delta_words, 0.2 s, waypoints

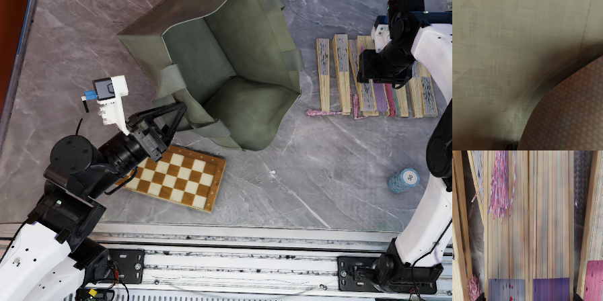R 339 776 435, 0 99 17, 100 0 -3, 54. L -88 566 259, 73 3 68, 45 -77 -45, 18. Camera 817, -1 95 31, 100 1 0

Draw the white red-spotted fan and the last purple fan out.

R right 0 close 41 L close 18
